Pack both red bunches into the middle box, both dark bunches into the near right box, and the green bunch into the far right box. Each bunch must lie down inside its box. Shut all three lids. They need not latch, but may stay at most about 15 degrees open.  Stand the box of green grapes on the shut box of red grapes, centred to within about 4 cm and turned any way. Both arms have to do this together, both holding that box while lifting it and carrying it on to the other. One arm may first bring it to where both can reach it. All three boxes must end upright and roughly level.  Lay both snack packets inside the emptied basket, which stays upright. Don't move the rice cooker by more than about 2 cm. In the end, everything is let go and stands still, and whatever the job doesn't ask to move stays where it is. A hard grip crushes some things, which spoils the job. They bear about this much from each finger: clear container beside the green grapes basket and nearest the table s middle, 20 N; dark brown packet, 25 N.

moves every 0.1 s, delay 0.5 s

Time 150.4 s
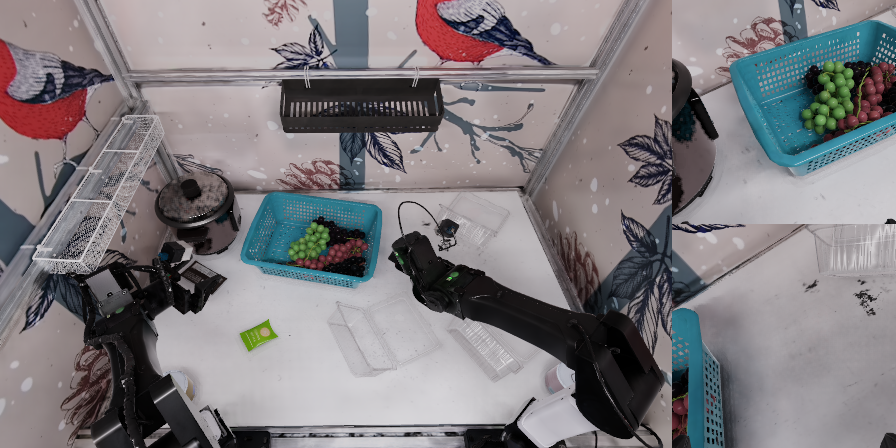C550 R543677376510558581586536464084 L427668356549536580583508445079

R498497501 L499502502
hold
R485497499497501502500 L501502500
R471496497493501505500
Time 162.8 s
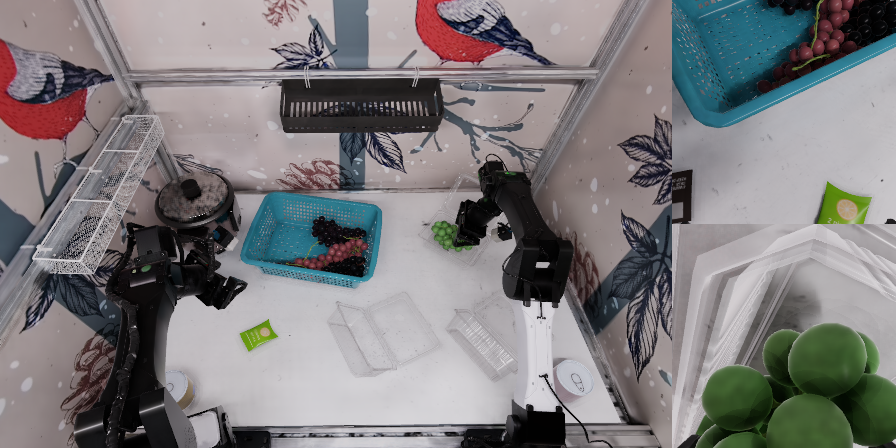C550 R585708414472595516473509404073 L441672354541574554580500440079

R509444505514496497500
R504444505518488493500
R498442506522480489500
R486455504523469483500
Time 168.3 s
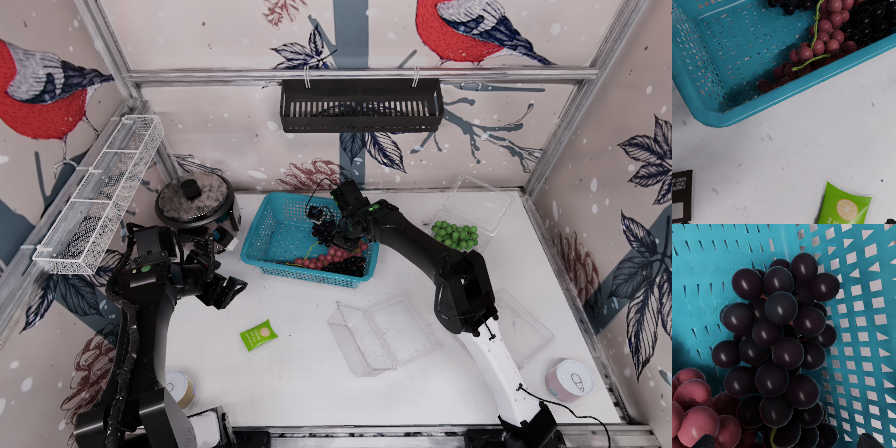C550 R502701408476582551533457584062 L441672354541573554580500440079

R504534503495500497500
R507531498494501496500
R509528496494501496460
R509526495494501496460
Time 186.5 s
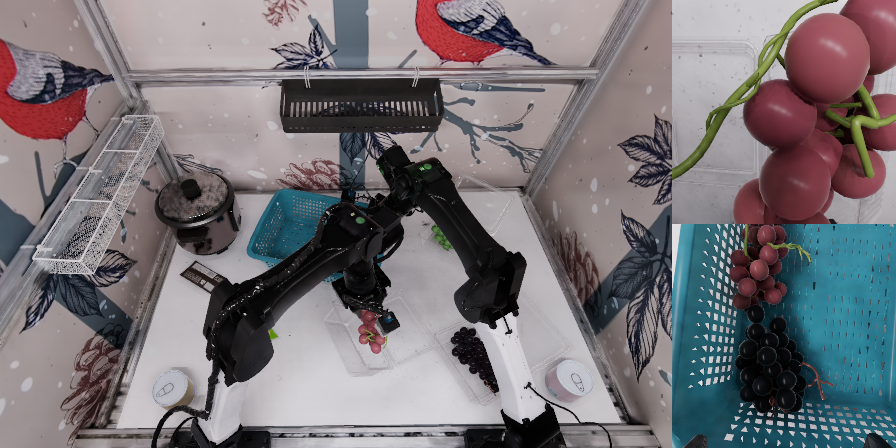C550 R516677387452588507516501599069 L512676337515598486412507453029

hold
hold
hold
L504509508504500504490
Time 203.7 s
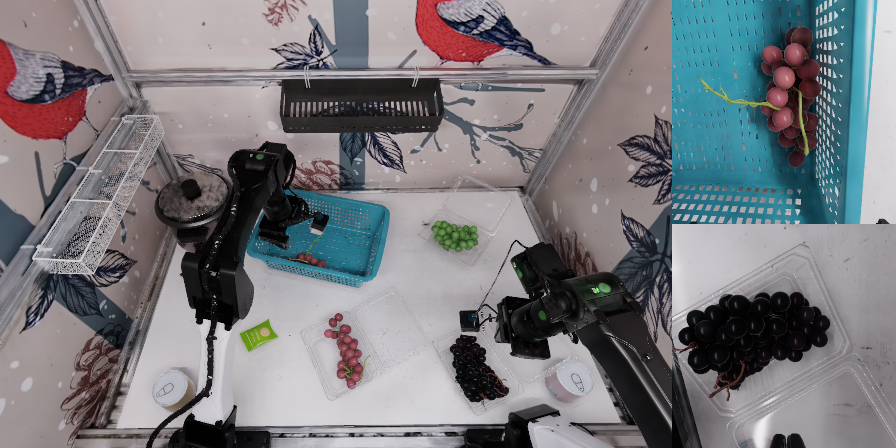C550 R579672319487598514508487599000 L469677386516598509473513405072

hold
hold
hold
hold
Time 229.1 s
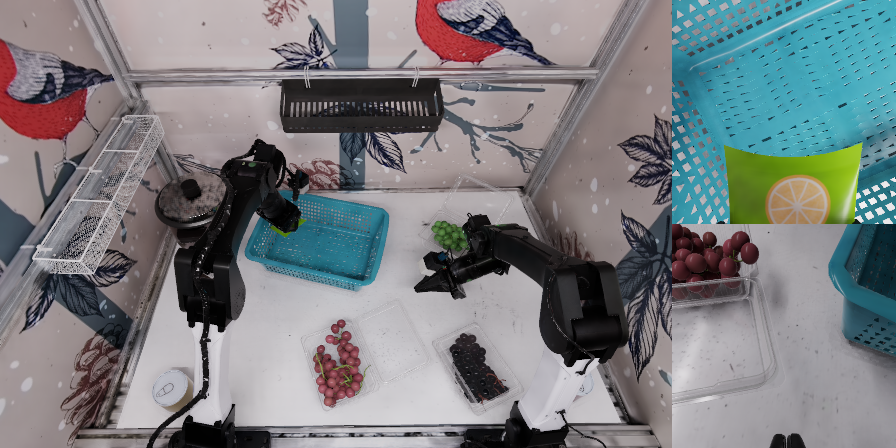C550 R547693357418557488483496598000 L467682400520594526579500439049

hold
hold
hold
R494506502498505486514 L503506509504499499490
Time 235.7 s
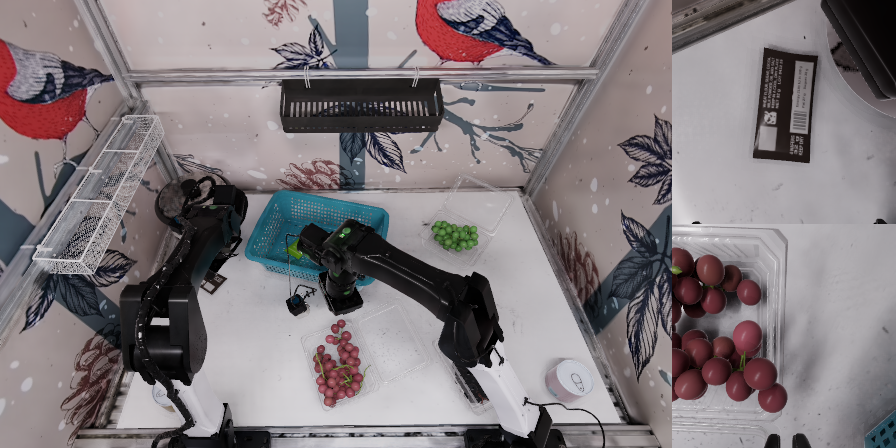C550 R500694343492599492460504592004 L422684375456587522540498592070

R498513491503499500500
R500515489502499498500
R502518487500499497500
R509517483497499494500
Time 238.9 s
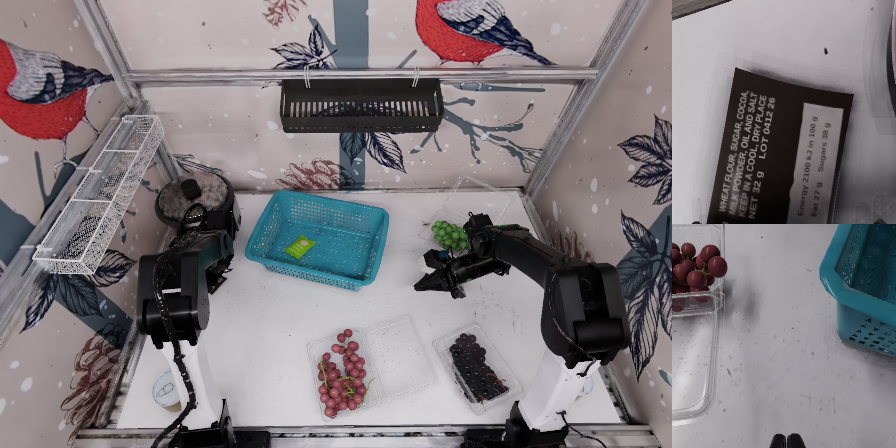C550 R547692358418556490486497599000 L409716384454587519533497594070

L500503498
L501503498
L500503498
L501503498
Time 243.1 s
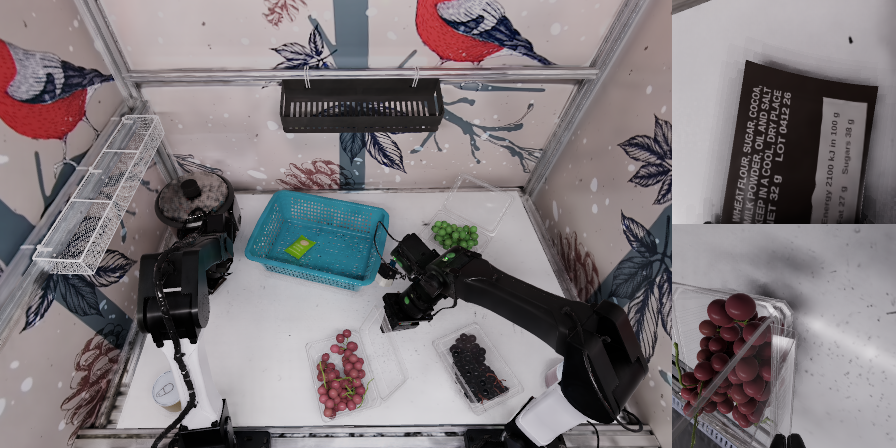C550 R523689330455588487584547528000 L408718382454587516534500594060

R474510501513508485500 L502499501
R472504504511505492500 L501499501
R468500505510502497500
R477497509509502499500
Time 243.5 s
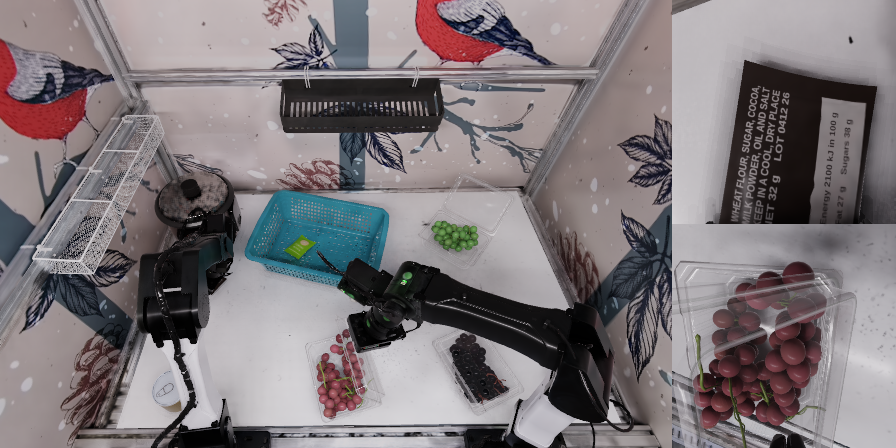C550 R510686320477597499593522530000 L408718382454587516534500594058

R486496512509503500500
R495495514508504501500
R496495514508504501500
R496495514508503501500
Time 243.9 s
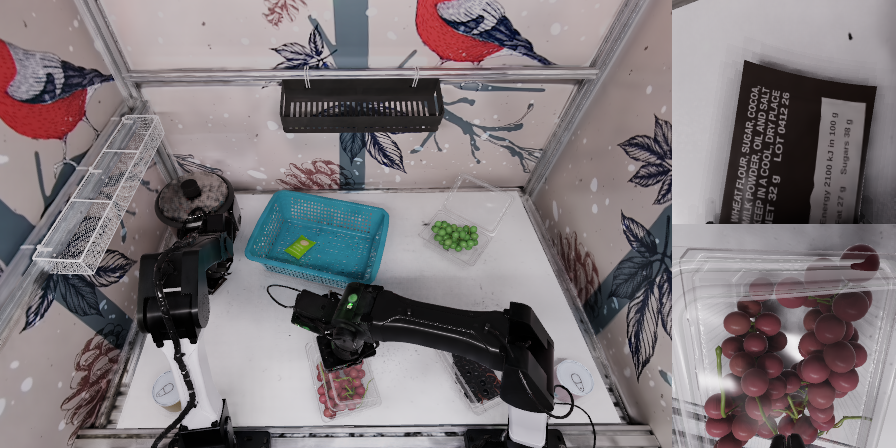C550 R500692315492600504595506530000 L408718382455588516534500594058

R496494514508503501500
R495495513507503502500
R496496510505502502500
R497499506503501501500
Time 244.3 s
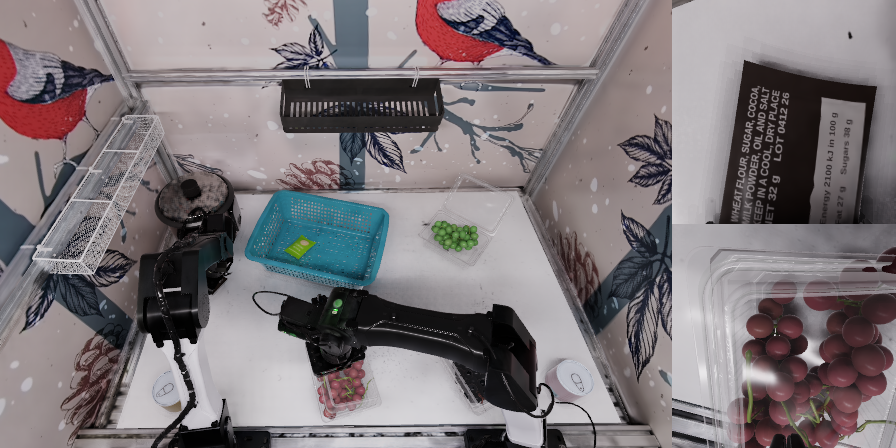C550 R497692314493600505595505531000 L409718382455588516534500594058

R497500504
R498500502
hold
hold
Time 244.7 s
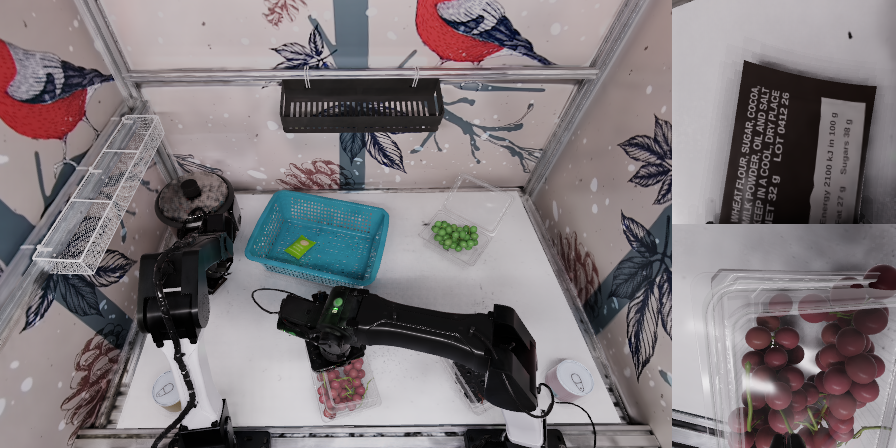C550 R496691316493599510596504529000 L409718382455588516534500594058

hold
hold
R493507500500500502500 L500500497499499500500
R485514501501501505500 L500501494498499500500
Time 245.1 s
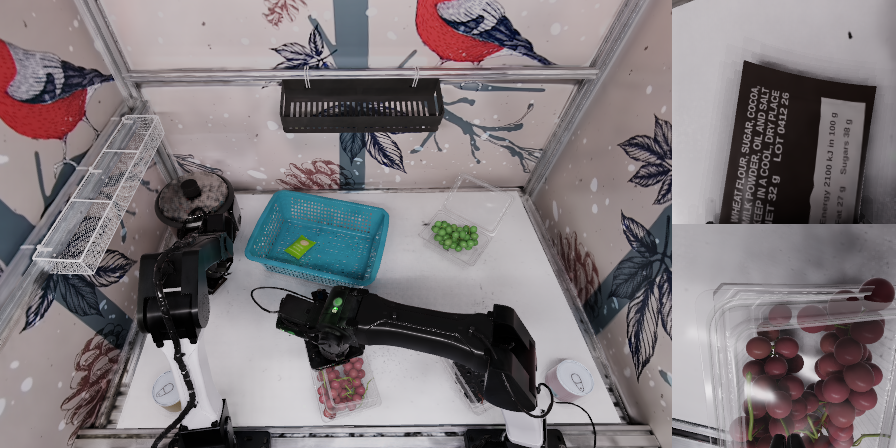C550 R496691317493599512596503529000 L409718382455588516534500594058

R485523501501501504500 L503493490497498500500
R489530499 L505484486496498500500
R495530497 L509472479496498500500
R498528496499499500500 L512461474497499500500
R502527495499499498500 L514449471498499501500
R504532494498499496500 L513442470499500502500
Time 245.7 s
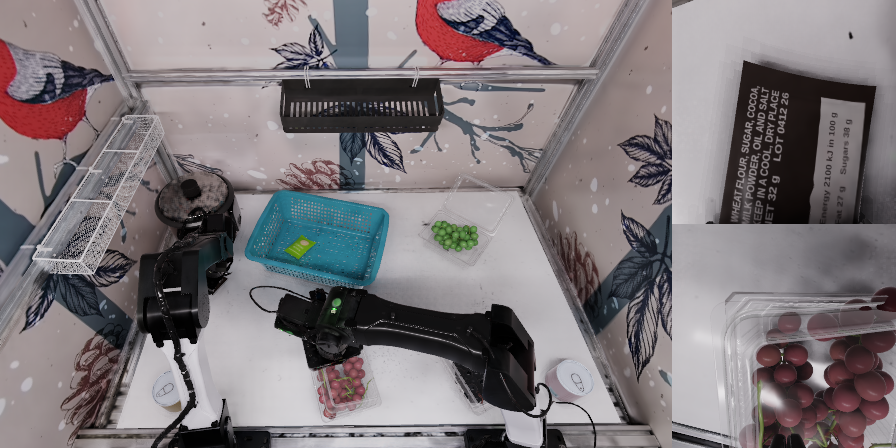C550 R493692318490599513596506528000 L409718382455588516533500594058

R506532494498499495500 L510438470498499502500
R508532493497499493500 L508435470496499503500
R513533491496499491500 L508428477498498503500
R517533490495499489500 L509423483501497504500
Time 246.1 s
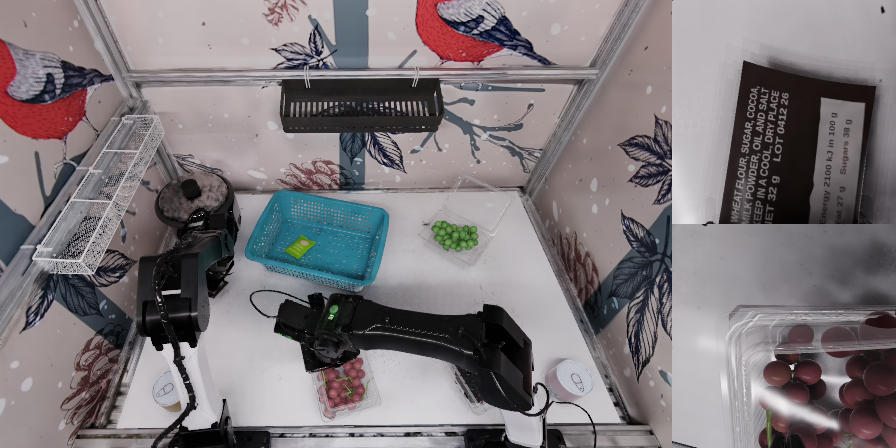C550 R492697318488598514596508528000 L411714377456589510532505595058

R519522489495499487500 L522433489503496505500
R522511488495499486500 L533446492504494505500
R521498494496499489514 L551466497503496505500
R521486499497500492505 L561480502503496504500
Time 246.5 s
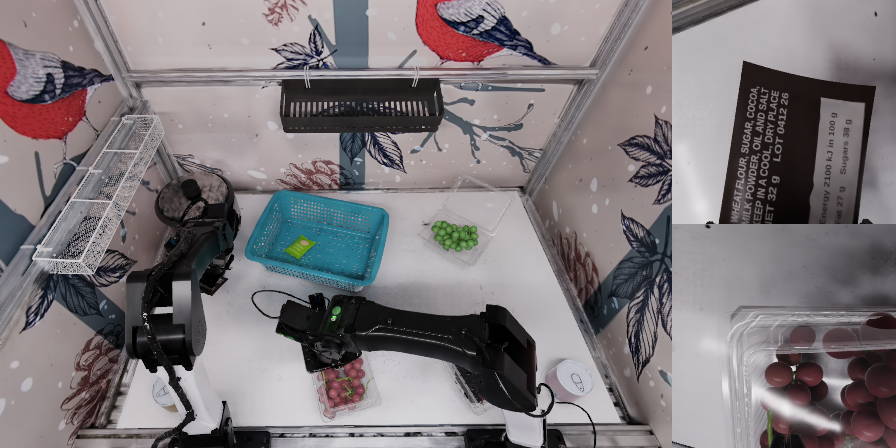C550 R492697318486598515596509528000 L416698371457590509531506595058

R529485514499504498500 L566493509503499503500
R533485530501507504500 L568499513505502502500
R551487543502511506508 L567498518508505501500
R559484548503513507508 L567495522511507500500
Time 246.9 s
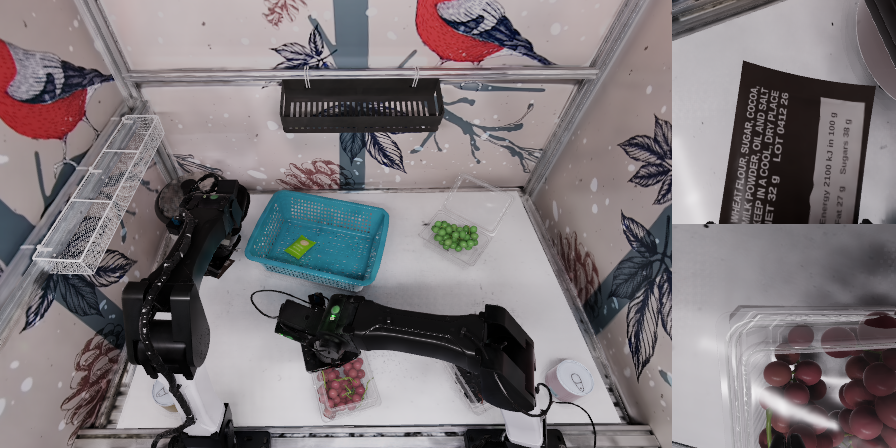C550 R492697318488598514596507528002 L426680372457590513530501595058

R562485547503513507507 L566496523511508500500
R562488545502512506500 L566497522511509501500
R562491544502511506506 L565499520510510502500
R562493543502511506505 L564499519509511502500
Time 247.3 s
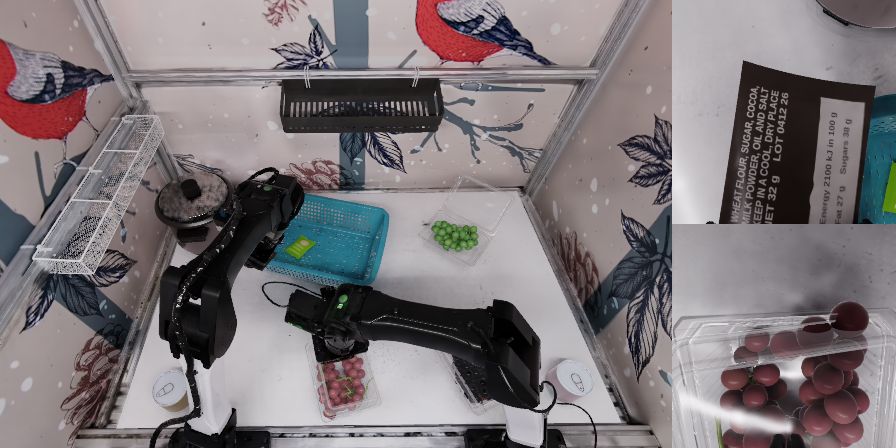C550 R501696324494599514598503521001 L452679377460590518535497594058

R561492542502511506506 L558497518509510502500
R560492542502511506500 L552497517508509503500
R560492541502511506506 L539495514507507502500
R560492540502511505500 L529494513507505502500
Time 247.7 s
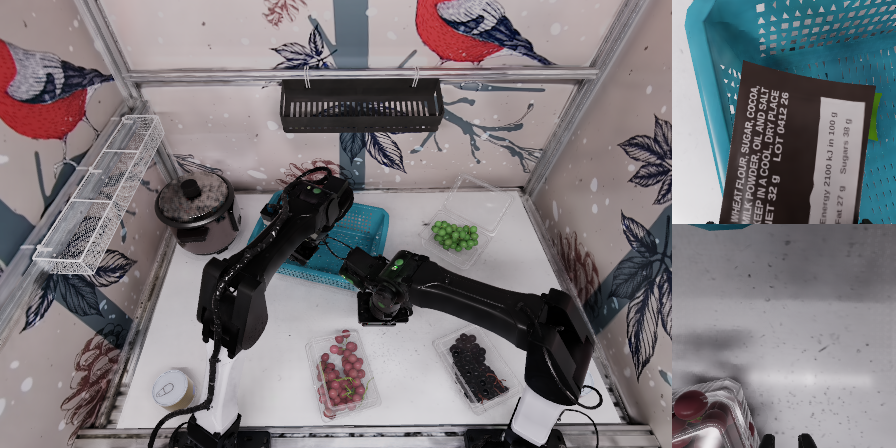C550 R523693341494598518600506500010 L478681383466589530546488588058

R560492540501512505506 L510493507505502503500
R558491542501512505500 L499491504504501504500
R557494544501513505506 L491491502503500505500
R558498541499513505500 L491491502503500505500
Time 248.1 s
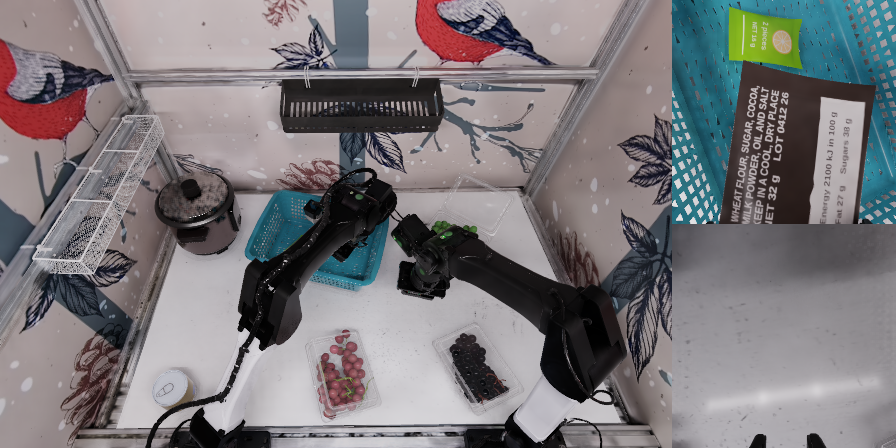C550 R546692358495598520597509479017 L501683389474588540556480581058

R551498536499512505505 L491491502503500504500
R545497533500511505500 L491491502503500504500
R533496527501508504500 L492492502503500504500
R525495525502505503500 L494490502503500502500
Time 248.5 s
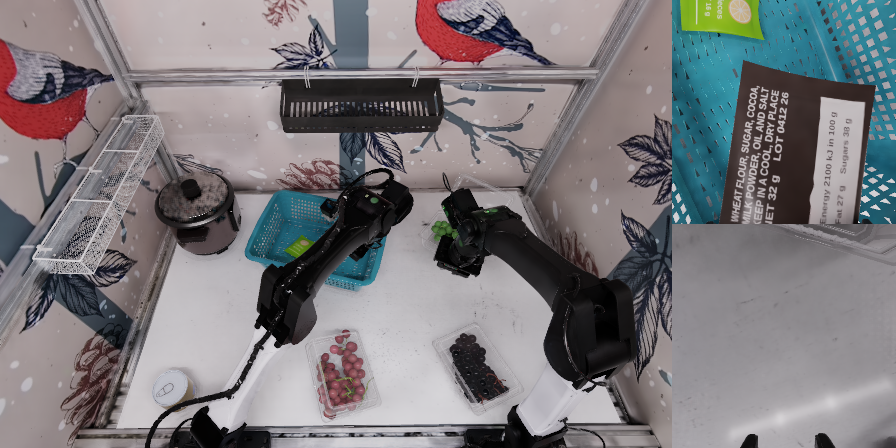C550 R569690373497597523591513460024 L509683391477587544558476578058

R511497514502502503500 L496489502
R502498506 L498490500
R496499499500498502500 L499490500
R495499499500497502500 L499492500
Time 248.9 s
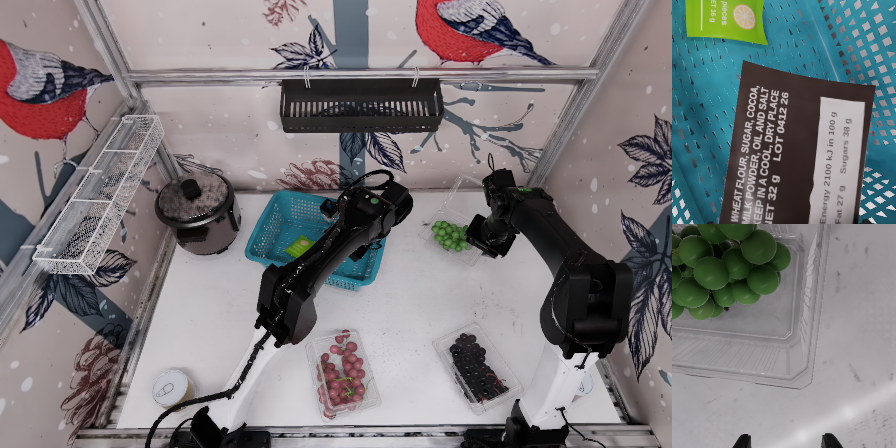C550 R589690387500597525581515443030 L508684391475586544558478578058

R495499499500497502500 L500495500
R495499499500497503500
R495499499500498502500 L501502501
R497499499 L501502501
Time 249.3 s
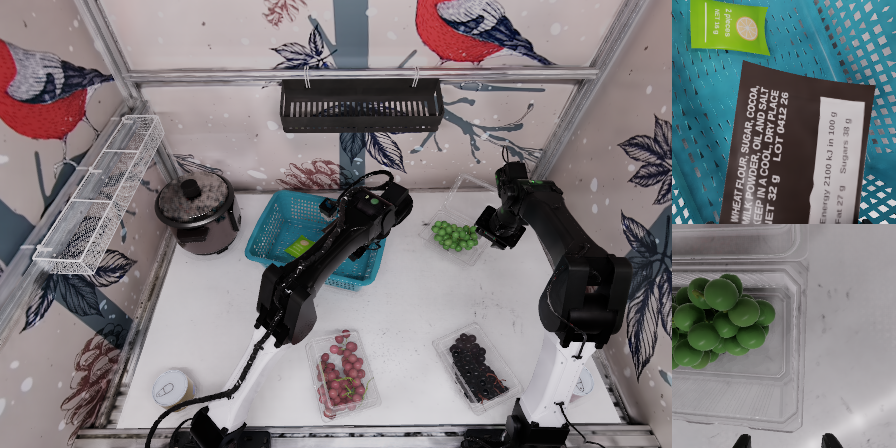C550 R595689392501596527577516439030 L507683391473585545559478578058

R498499499 L501502501
L501502501
L501502501
L501503501
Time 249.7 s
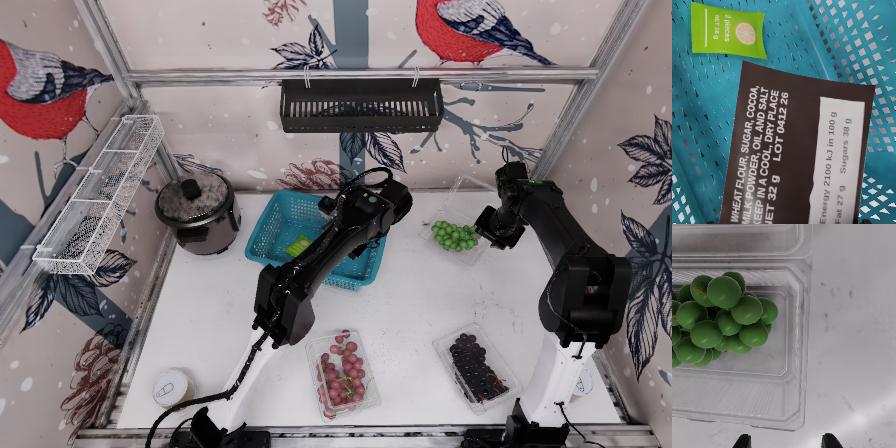C550 R594689392499596527578517440030 L507681391473585546559477577058

L500503501
L500505500
L500505500
L501514503497501501500
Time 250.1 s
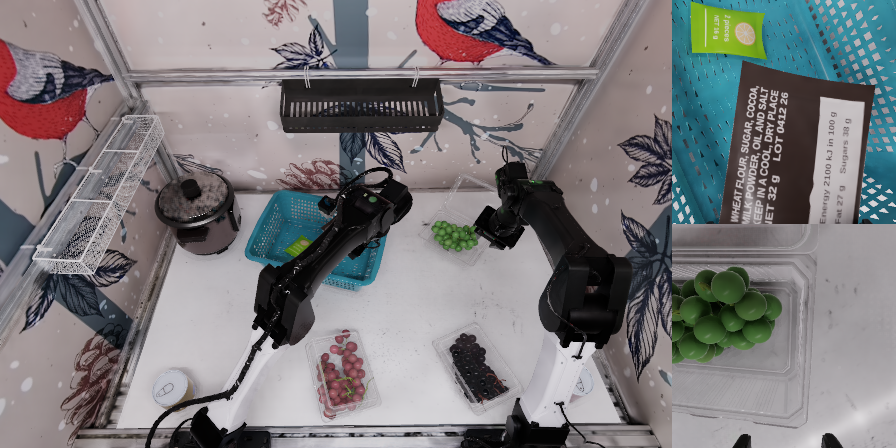C550 R594689392498596526578518440030 L507681391474585546559476577058

L501524507496502501500
L497541509493502503500
L493555509489502505500
L491564509488502506500
L491567510488502506500
L493559510491501504500
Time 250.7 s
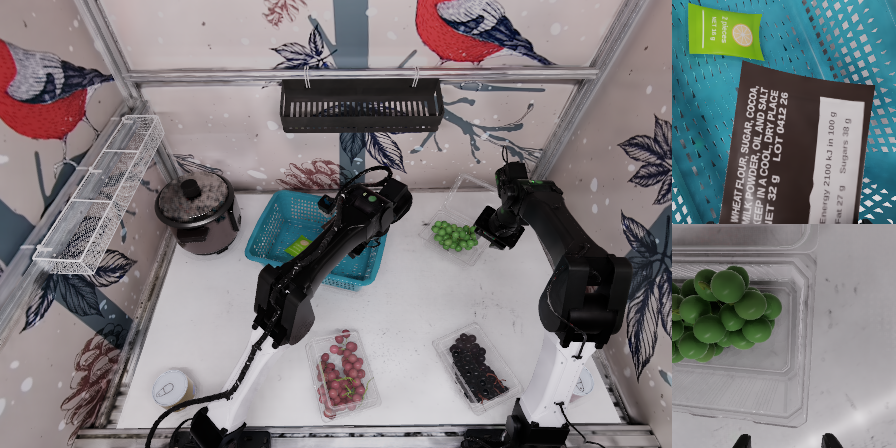C550 R594689392498596526578518440030 L507680392474585547559476577058

L496550510495501502500
L498539508
L499532506
L499529504498500500500
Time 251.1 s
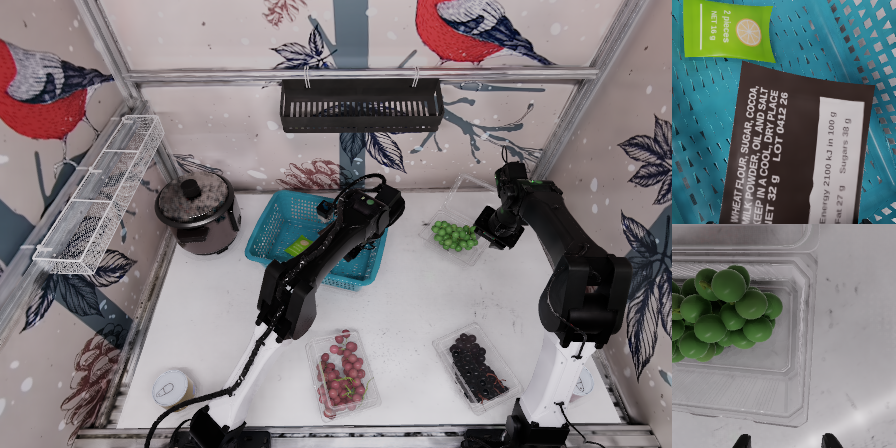C550 R594689392498596526578518440030 L503694395470587540560485578058

L498527502
L497522497497500501516
L496518493495500502516
L495513491495500502511
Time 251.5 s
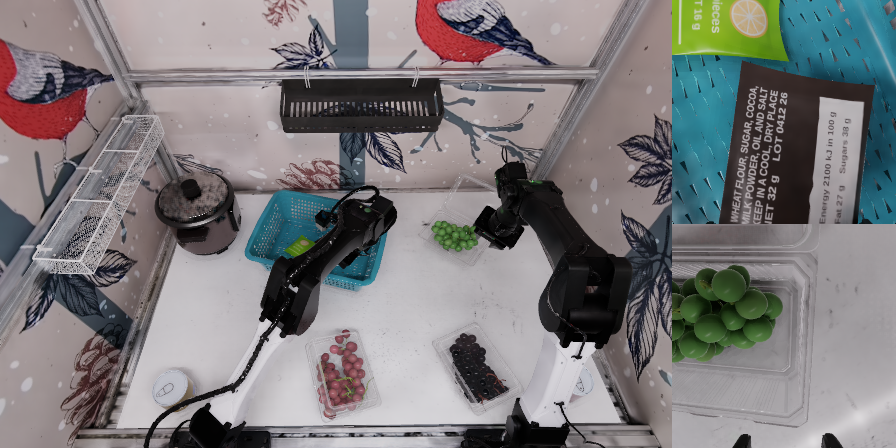C550 R594689392498596526578518440030 L501707398467587536560491579058

L494511489494499503500
L495502485494499503500
L496491482493498504500
L501475483497498502500
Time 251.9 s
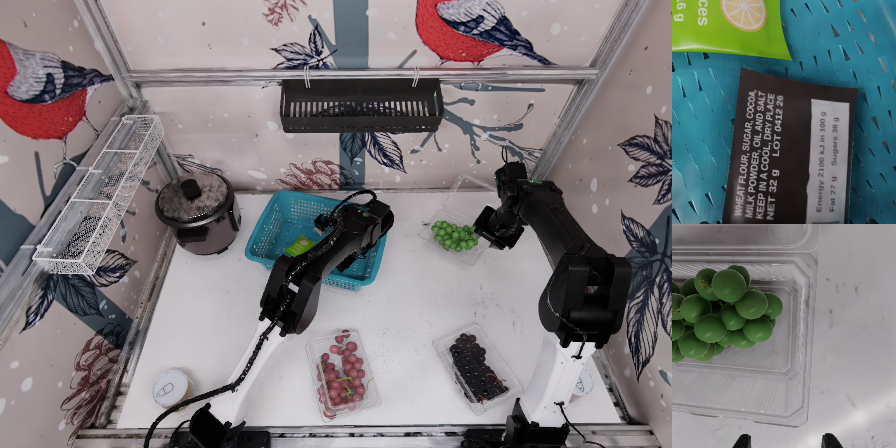C550 R594689392498596526578518440030 L500712399466587535560491579068

L507462485500498500500
L512452481503500498500
L517436479507502496500
L521433478506509496500
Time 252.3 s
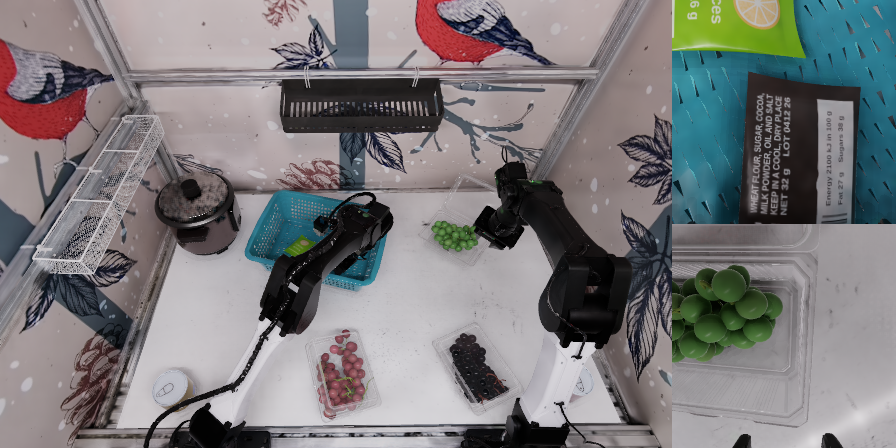C550 R594689392498596526578518440030 L499712398464588532560495580074

L523429480506514494500
L519443480502522496495
L516459477498529499495
L511477464492538503493
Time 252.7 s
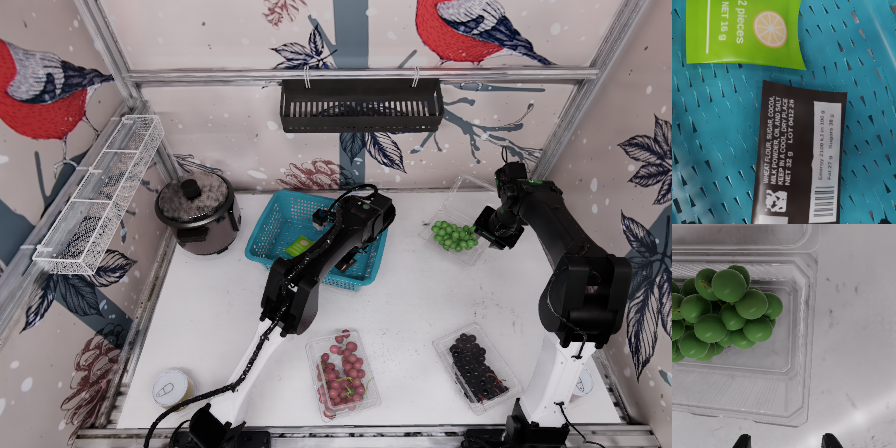C550 R594689392498596526578518440030 L500703396465588533559493581074

L510486457490543504493
L510491449489547504493
L510491448490548503493
L507493447489548503493
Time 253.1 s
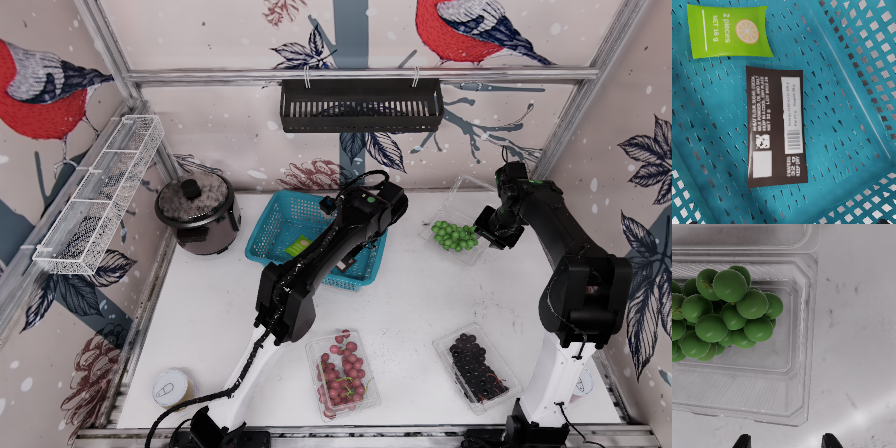C550 R594689392498596526578518440030 L505684390473587541569487571071

L505495446488548503493
L503497444487547504493
L500499441485547505493
L500499441485547504493
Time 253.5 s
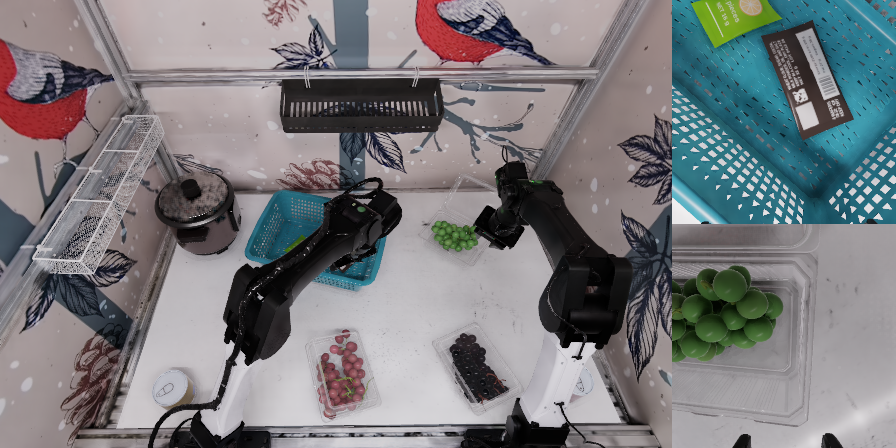C550 R594689392498596526578518440030 L503682376481591538591502541061

L498500440485547504493
L498501439485547503493
L498502439486547503493
L499504440486547502493
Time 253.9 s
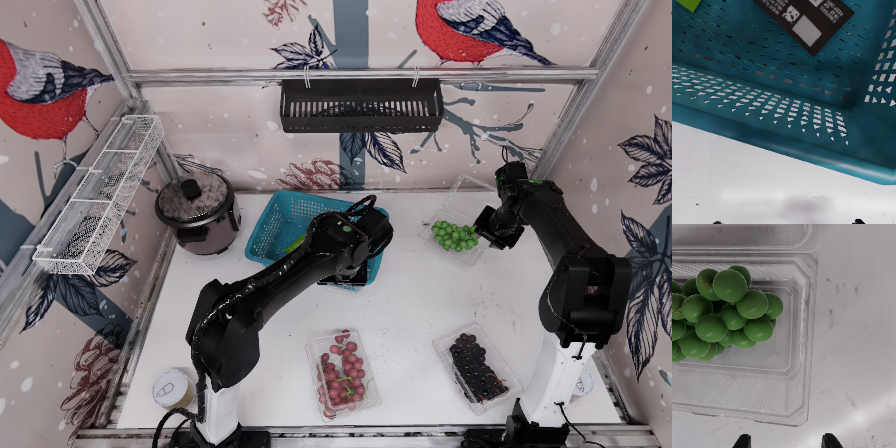C550 R594689392498596526578518440030 L501681359490595531599511498050

L498506441486547501493
L498509442487546500493
L498510442487545500493
R500499504502499500500 L502511448490540498493
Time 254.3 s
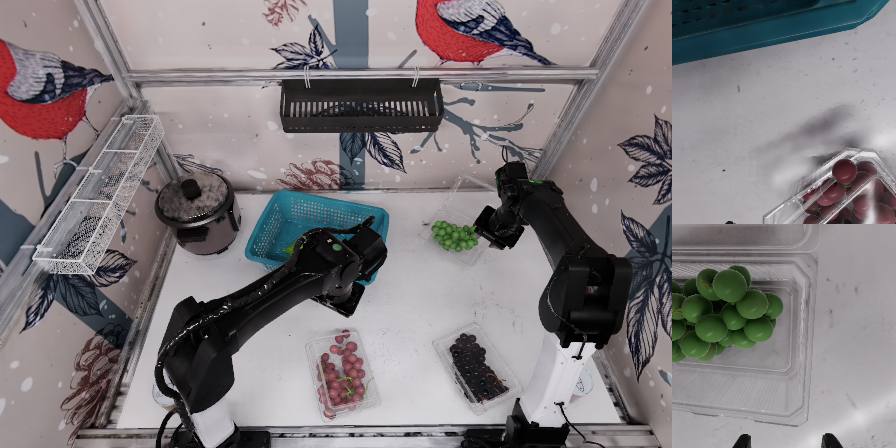C550 R594689392498596526578518440030 L499681342496598521588513454040

R500497509504499500500 L506511456492535496493
R502506513505499500500 L506518470495523495493
R503515517507499499500 L507524482498514495493
R504531515506499499500 L504528489499506495493
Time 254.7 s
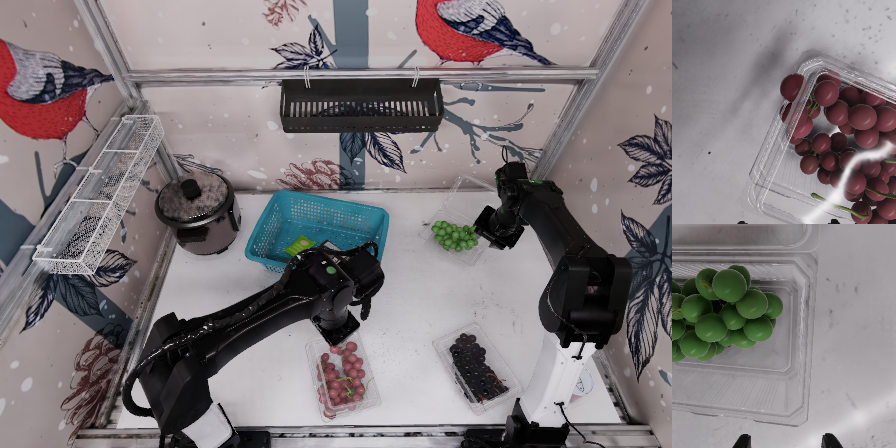C550 R594689392498596526578518440030 L497683326499599510559509420030

R506540515505498499500 L503527492500503495493
R507540514504499500500 L502524493500502495494
R508538515503500500500 L501521494500501495495
R505539514 L502520494499501496495
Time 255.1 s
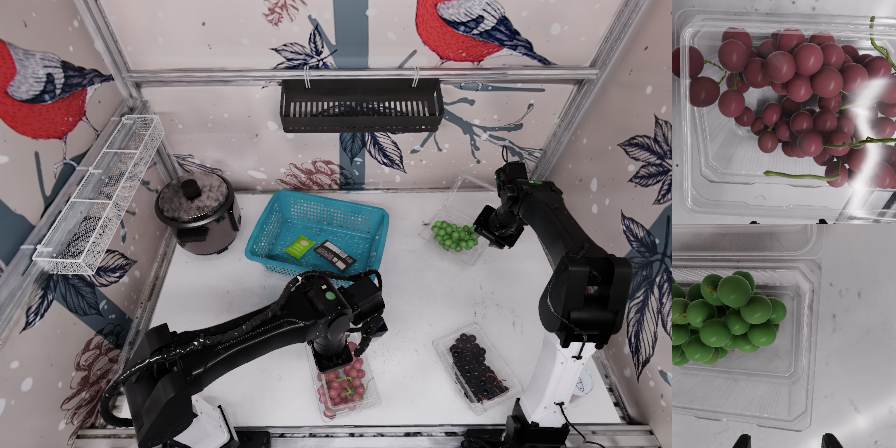C550 R594690393498596528578519441030 L495688315499600503532504405020

R504542513499501500500 L501524494498501498495
R501541508497500500500 L497528491497501501495
R499541504495500500500 L491532488495501505500
R501541499493500500500 L490532488494501506500
